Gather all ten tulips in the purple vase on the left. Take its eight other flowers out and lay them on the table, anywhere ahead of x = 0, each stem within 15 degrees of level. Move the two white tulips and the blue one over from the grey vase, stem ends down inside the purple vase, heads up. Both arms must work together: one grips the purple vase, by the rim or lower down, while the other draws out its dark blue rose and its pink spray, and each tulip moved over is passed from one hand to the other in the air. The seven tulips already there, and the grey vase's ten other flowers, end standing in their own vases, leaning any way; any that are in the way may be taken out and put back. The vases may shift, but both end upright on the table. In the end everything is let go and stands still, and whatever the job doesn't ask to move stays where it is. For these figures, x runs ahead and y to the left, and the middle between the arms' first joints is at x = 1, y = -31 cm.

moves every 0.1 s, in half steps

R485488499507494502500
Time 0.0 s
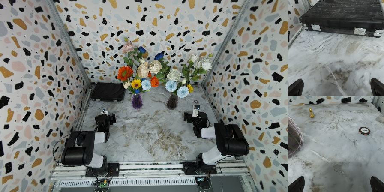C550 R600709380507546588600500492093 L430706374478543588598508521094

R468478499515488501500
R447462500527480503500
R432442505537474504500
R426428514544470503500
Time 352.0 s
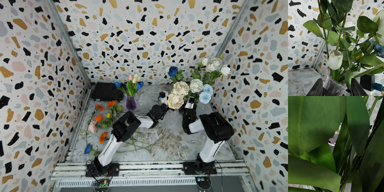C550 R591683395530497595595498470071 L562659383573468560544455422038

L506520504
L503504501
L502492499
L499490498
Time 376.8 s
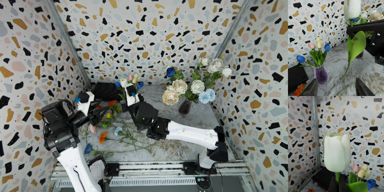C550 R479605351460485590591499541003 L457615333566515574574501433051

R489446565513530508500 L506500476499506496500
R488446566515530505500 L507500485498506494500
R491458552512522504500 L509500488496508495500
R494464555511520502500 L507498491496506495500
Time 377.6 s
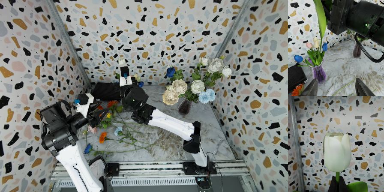C550 R477590370481471594598504521003 L458616331568515572573500431051

R494484566509502495500 L503498497
R493502570506504492500
R487520571501504491500
R484548563493506492500
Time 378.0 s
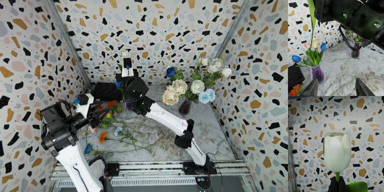C550 R480587381487467593598507517003 L458615330569515571572498431051

R484574557485508493500
R489592551478510493500
R495596546476512498500
R499604549474514499500
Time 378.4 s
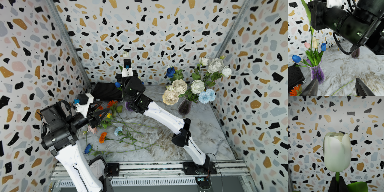C550 R480595387491474596599509512003 L458615331569515571572498431051

R503608554472516499500
R504610554473518501500
R504612552475518501500
R507606549475518501500
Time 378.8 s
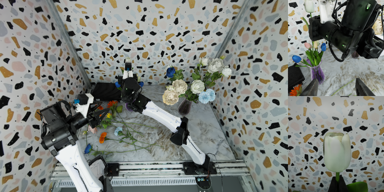C550 R481608393499484599599512503003 L458615331569515571572498431051

R510600545477516502500
R506598540481512500500
R502596535484510497500
R492602531489504493500
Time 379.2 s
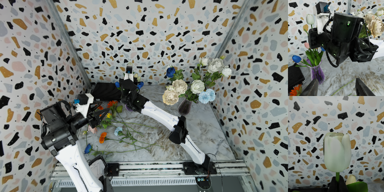C550 R481620399504492600599512497003 L458615331569515571572498431051

R486602526494500489500
R485600522497498491500
R491574516502496495500
R494556513506494498500
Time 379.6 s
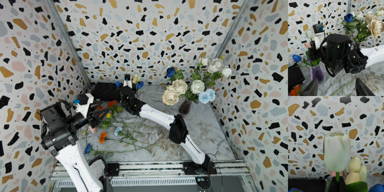C550 R479635401504494600600507496003 L458615331569515571572498431051

R492572513502494495500
R485596516499492492500
R485604516498492488500
R488582513499494490500
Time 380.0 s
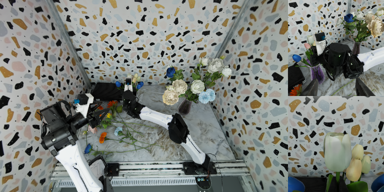C550 R478644402501492600600508500003 L458615331569515571572498431051

R488576507500492489500
R491572503500490489500
R492572503502488489500
R492562503500488489500
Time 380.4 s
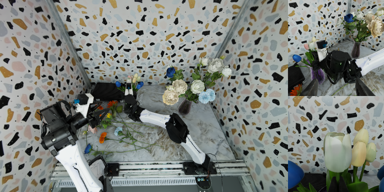C550 R477652402496490599600508505003 L458615331569515571572498431051

R494544502500490489500
R496536501500492489500
R497534499501490491500
R497534499501490491500
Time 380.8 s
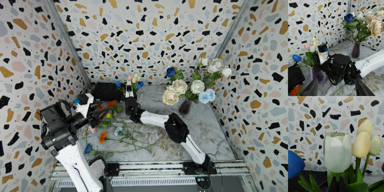C550 R477656401491489599599507510003 L458615331569515571572498431051

R499534498501490491500
R499528496501490491500
R499522498501492491500
R501514497499494492500
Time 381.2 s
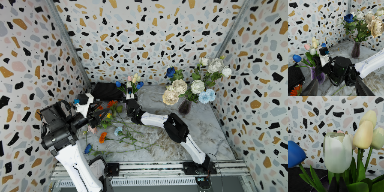C550 R476659401487487598599506514003 L458615331569515571572498431051

R502508499499496492500
R502506499499498492500
R502506499497498492500
R504504499497500492500
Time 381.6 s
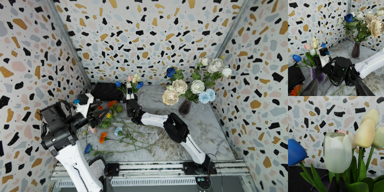C550 R476660401486487598599506515003 L458615331569515571572498431051

R504504499498500494500
R504504501498500494500
R504504501
R503504501
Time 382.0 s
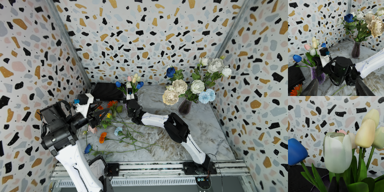C550 R476660401484487598599505516003 L458615331569515571572499431051

R503504503
R503504503
R503504501
R503504501
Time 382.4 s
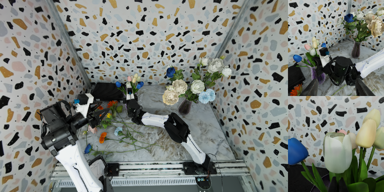C550 R476660400484488598599504516003 L458615331569515571572499431051

R503502501499502498538
R503502501499502498538
R503496501501502504522
R500488500503500508500
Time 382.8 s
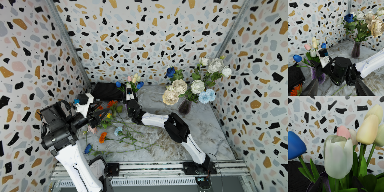C550 R476662401485490598599500515040 L458615331569515571572499431051

R500488500503500508500
R498488501503498508500
R497488499503498508500
R497488499503498508500
R499490498503498508500
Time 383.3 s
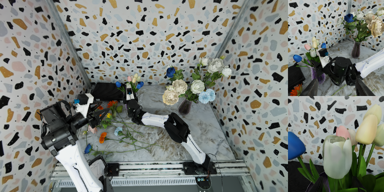C550 R477661401485490598599501515040 L458615331569515571572499431051

R500490500503500508500
R500492500
R500494500
R498496501
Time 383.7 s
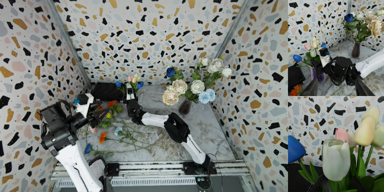C550 R477660401485489598599503515040 L458615331569515571572499431051

hold
hold
hold
R498504501
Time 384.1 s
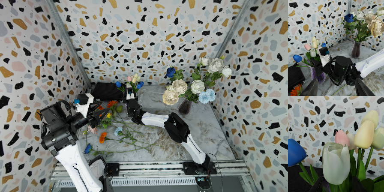C550 R477659401486488598599504515040 L458615331569515571572499431051

R498506501
R498506501
R498506501
R498506501
R502506476 L500500500500500500540
R506506451 L500500500500500500540
R513506425 L506506511498502501523
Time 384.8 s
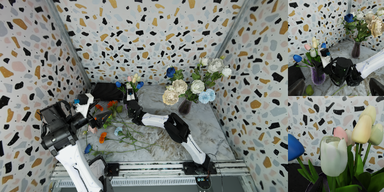C550 R478662399486489599599503514040 L458615331568515571572499431091

R512488404 L511510519498504501500
R510472420 L511512519
R515466422501498502500 L512518534494504500500
R523472422496496499500 L517524547492506503500
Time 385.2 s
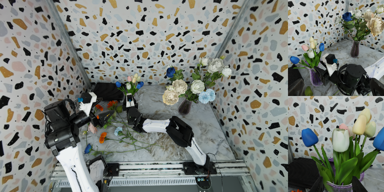C550 R478662386484490598599502516040 L461617333572516568569500427093

R526482418490496495500 L521530554490510501500
R523484411488494496500 L526538565488506502500
R524492406483494495500 L530542572490504501500
R526506408482494492500 L540544571491504503500
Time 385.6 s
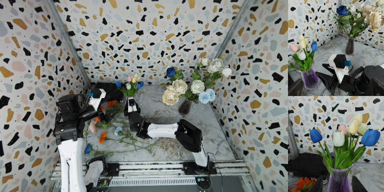C550 R481658372480495598598503520040 L468622340578521559561496421093

R548522426478498493500 L545542565
R569532443475502494500 L551540558499494503500
R586542456473506495500 L555542553500492500500
R566532470479506495500 L532524542502490499500
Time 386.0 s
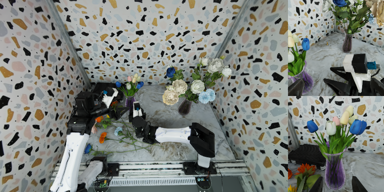C550 R490660364480506598598504519040 L478631347580525555558494419093

R568536476480506497500 L532520542506488498500
R573544478477506495500 L541524543506488498500
R590554474475506494500 L564538543504492499500
R574538480480506497500 L546528539501492497500
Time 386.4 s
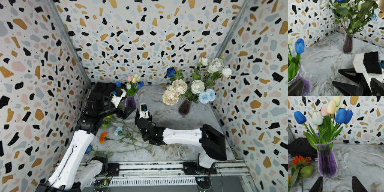C550 R499664360483515597598507516040 L486636351579526555558495419093

R576538481478506497500 L543526544503488497500
R581544482475506496500 L545524543505488496500
R596556478473506495500 L564534541505492496500
R578546480479504495500 L549528536505492496500
